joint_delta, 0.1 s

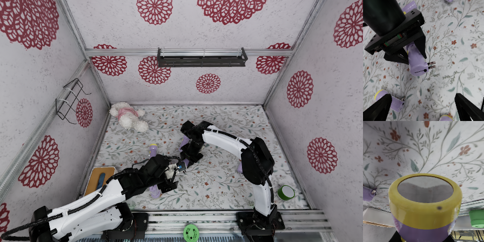R joints 43 118 96 -65 -26 87, 243 28 103, -26 35 -90, -69 -72 -8, 36. L joints -53 53 40 -35 -4 24, 173 92 167, 47 -50 -73, -88 -33 -34, 93. Camera -131 53 888, 64 -1 -77, -1 -100 0

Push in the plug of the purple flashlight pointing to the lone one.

R473478489518424478464 L447480456608397420501
